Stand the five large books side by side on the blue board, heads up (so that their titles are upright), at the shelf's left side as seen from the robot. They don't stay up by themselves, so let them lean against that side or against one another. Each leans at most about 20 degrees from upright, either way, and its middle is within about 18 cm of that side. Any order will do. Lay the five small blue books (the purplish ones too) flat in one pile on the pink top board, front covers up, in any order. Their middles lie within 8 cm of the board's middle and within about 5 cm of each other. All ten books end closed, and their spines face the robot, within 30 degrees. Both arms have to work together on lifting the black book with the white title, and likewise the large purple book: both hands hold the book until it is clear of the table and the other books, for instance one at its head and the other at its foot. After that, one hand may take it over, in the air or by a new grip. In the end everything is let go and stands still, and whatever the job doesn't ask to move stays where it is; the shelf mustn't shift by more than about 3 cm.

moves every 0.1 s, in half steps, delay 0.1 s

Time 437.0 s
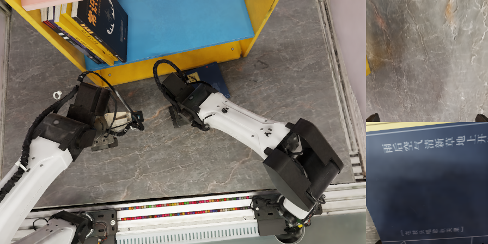C580 R507690289495599513596501527078 L445670279493595529520530407086

R475488539514512499500
R479488541514508499500
R481488538515504501500
R483488536515502501500
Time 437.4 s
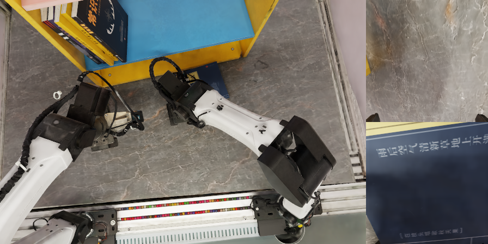C580 R505690290497599513598501522078 L445670279493595529520530407086

R482488534515502501500
R482488534515502501500
R482488534515502501500
R482486534516502501500
R486488531515500501500
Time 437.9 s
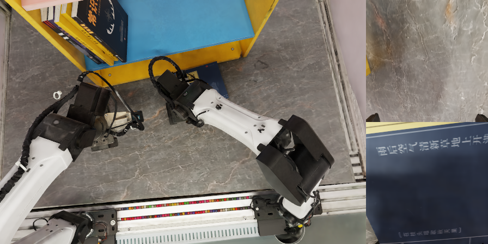C580 R504690291496599514598501521078 L445670279493595529520530407086

R492490524512500500500
R496492519510500500500
R498496513506500499500
R498496511
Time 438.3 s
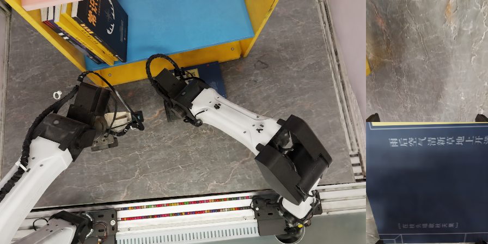C580 R503689293496598518598500521078 L445670279493595529520530407086

R496496509
R497498507
R497498507
R503502493
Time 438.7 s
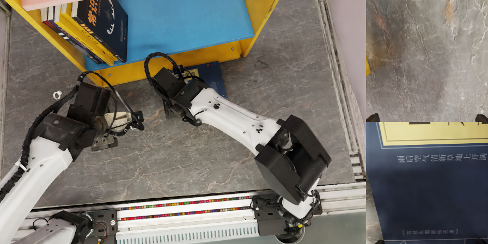C580 R502688297495597523598500520078 L445670279493595529520530407086

R509506482491498498500
R508508480491498498500
R508508480491498498500
R509500482491500498500
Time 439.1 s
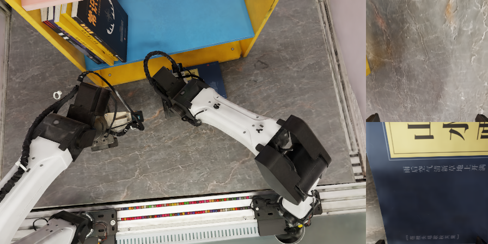C580 R502688297496597523598499521078 L445670279493595529520530407086

R509490482492500500500
R508478478494500499500
R506466476
R506448458
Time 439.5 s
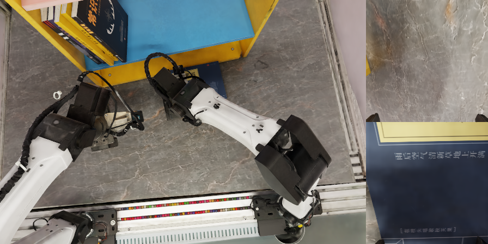C580 R503688295498598520598498521078 L445670279493595529520530407086

R509432443
R507440450
R503460465
R504484481
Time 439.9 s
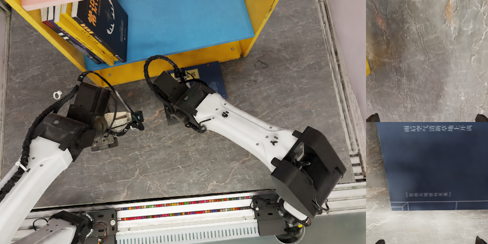C580 R504681290496598520598499522078 L445670279493595529520530407086

R507496484
R508496486
R506496487
R504494489
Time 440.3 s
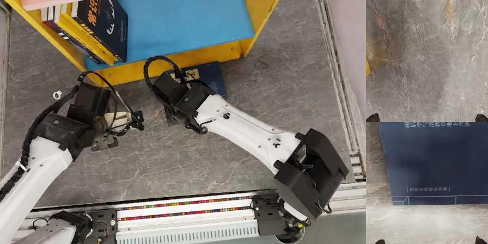C580 R504680289497598520598499521078 L445670279493595529520530407086

R499490494
R497488496
R498492498
hold
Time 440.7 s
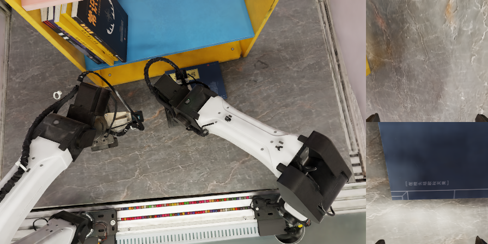C580 R505679288496598520598499521078 L445670279493595529520530407086

hold
R502504500
hold
R510502500504512509500 L514502508
R520502500510524520500 L529504513
R527498505516534531500 L543504520
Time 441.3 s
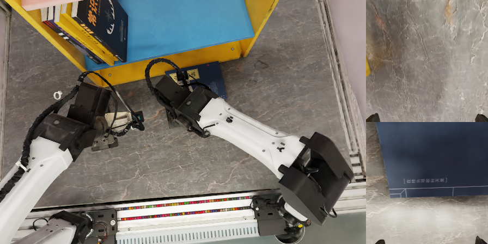C580 R507681285496598520598500517078 L447670280494595529518530406086

R520488517522540539500 L543506524
R512484530525544544493 L541508523498494500500
R509486535525544546494 L539508521498492500500
R509488537528544548492 L539508521498492500500
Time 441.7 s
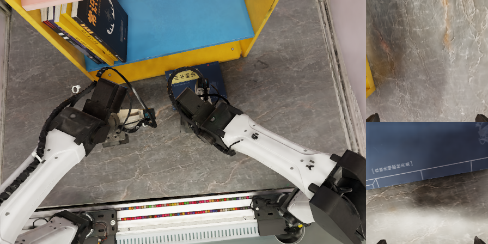C580 R513681283488595528599512502074 L454670282495596529517529406086

R510486539528544548495 L538510519498492502500
R506482544530542549492 L538510517498492502500
R507478547530542549495 L538510515499492504500
R508476549532542551492 L538510515499492504500
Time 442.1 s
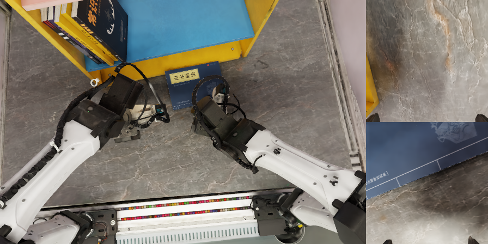C580 R519682283477588541593533482064 L463671285496596529517529406086

R510474551532542551495 L538510517499492504500
R510470553534542550492 L538512517499492504500
R509466555534542550495 L538512517499492504500
R511464555535542552492 L540514517499492504500
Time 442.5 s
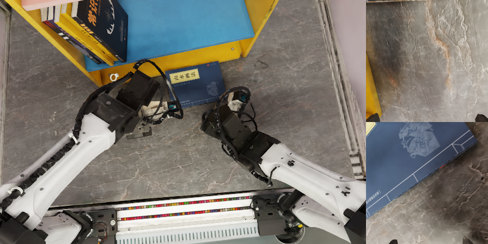C580 R524684284471580552582549470055 L470671287496596529518529406086

R511462557535542552494 L542514516499494504500
R515460554535542554492 L544514518499494506500
R515454554535542554495 L544514518499494506500
R516454552535542554500 L547516519499492506500
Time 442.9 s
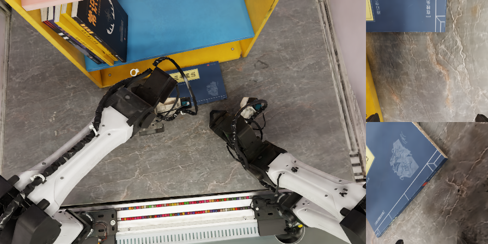C580 R529685287467567566561569461044 L479672290496596529517529406086

R518456551535542554500 L547520519499492506500
R517462548532540551500 L545522520499492506500
R519464543530538549500 L542524518499492506500
R516460540528534548500 L540524517499492506500
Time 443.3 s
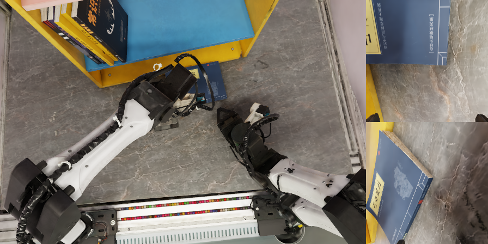C580 R533685289468555577539582458044 L489673294496596529518529406086

R519462535525532546500 L538524517499494506500
R518468531523530542500 L536524517499494506500
R519472527522528541500 L534526516501494506500
R513472524518522531500 L518538511499494506500
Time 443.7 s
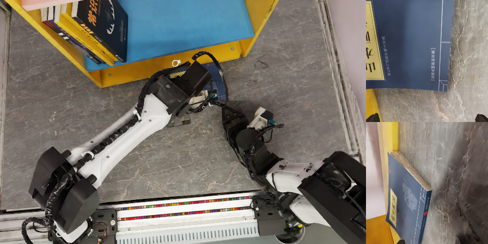C580 R535685291470545584519589459044 L497675297496596529518530406086

R510472522516516521500 L503548504500494508500
R508474521512510512500 L493542503500494508500
R506476519512508508500 L493540505501494506500
R505482517509506506500 L493544505501494506500
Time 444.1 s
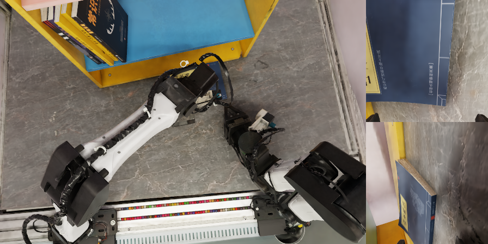C580 R536684292471541586511591460044 L498678297495596529519530406086

R505482515509506504500 L491544504499496506500
R503484514509504504500 L491546504499496506500
R500486510507502503500 L489544504499496506500
R499490506507502503500 L489540504499496506500
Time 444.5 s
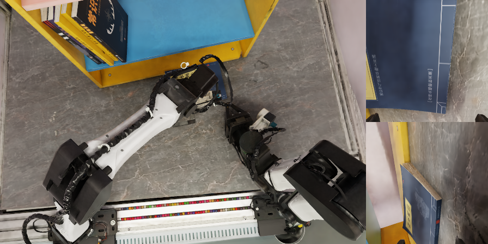C580 R536683293472539588509592462044 L498681297495596529519530406086

R499492504 L487540507499496506500
R498496502 L487540505499496506500
R496498501 L487542505499496506500
L488542502499496506500
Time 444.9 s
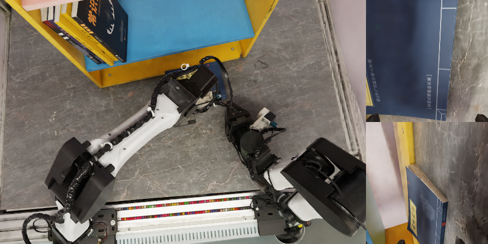C580 R537681294473536589507593464044 L499683298496595530519530406086

L489536504499496506500
L486532503499496506500
L486528503499496506500
L486528503499496506500
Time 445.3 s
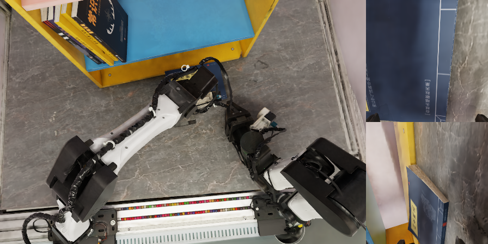C580 R537681294473536589507593464044 L499684298496595530519530407086

L486528501499496506500
L486526501499496506500
L486524501497496507500
L490514502
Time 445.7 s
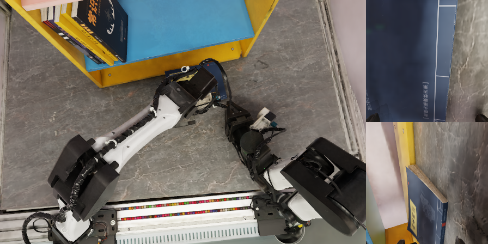C580 R537682294473536589508593464044 L498687297494595529519530406086

L493504503
L494504503
L494504503
L494504503
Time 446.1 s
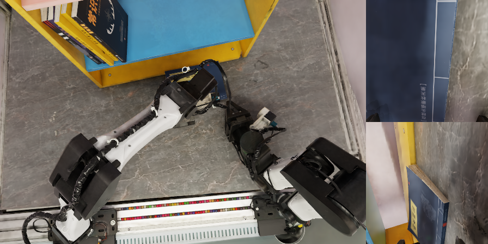C580 R537681294473536589508593465044 L498687297494596529519530406086

L494504503
L494504503
L496504503
L496504501
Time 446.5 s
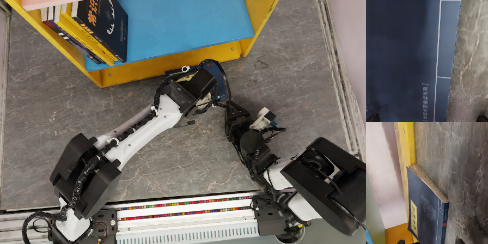C580 R537681294473536589508593465044 L498687298493595529520530407086

L498504500
L498504498
L498504500
L498504500
L498504500
L498504498
L498504500
L498504500
L496502509
L494500520
L492498524
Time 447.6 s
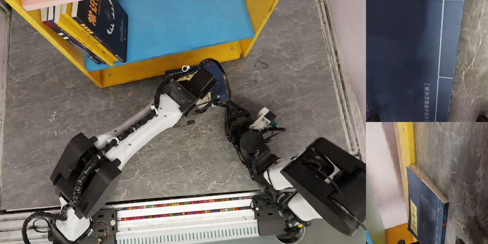C580 R537681294473536589508593464044 L497687298493596529520530407086

L493498526
L496498523
L498498521
L499498516
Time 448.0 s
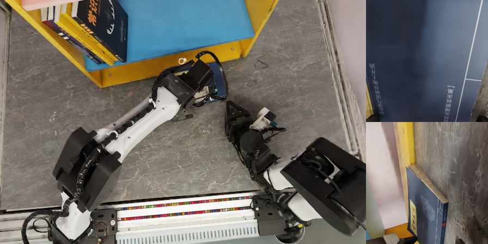C580 R537682294473536589508593464044 L496687303492596528521529407086

L501498516
L501498516
L501498518
L501498524
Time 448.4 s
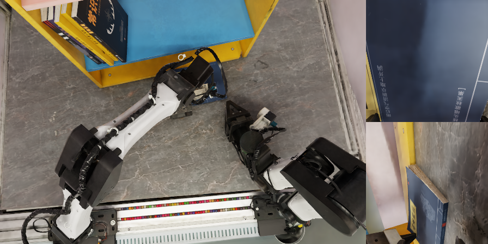C580 R537682294473536589508593464044 L495687304492596527521529406086

L499498525
L499498525506502497500
L499496525508502498500
L499496525508502498500
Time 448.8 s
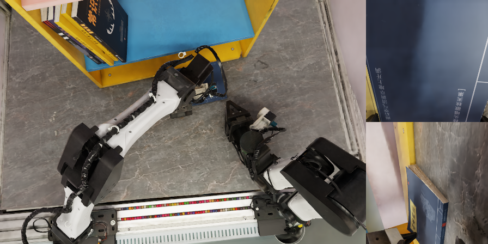C580 R537682294473536589508593464044 L496687304492596525520526406086

L499496525508502498500
L499496525510502498500
L499496525510500498500
L499496525510500498500
L499496525510500498500
L499496525510500498500
L499496525510500498500
L499496525510500498500
L499496525510500498500
L499496525510500498500
L499492525510500498500
L499490525510500498500
L499486525510500498500
L499484525508500498500
L499480525508500498500
L499478525510500498500
L499474525510500498500
L499470525510500498500
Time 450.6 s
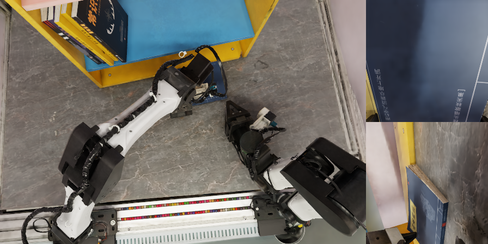C580 R537682294473536589508593464044 L496687304492597525519526405086

L499468525510500498500
L499466525509500496500
L499462525511500496500
L499460525511500496500
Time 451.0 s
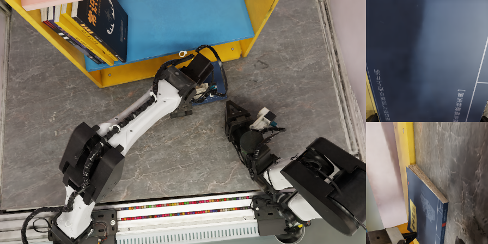C580 R537682294473536589508593464044 L495687304491597524519525405086

L499456525511500496500
L498454523511500496500
L501454524511500496500
L503454524511502496500
L503454526513502495500
L505456526513502495500
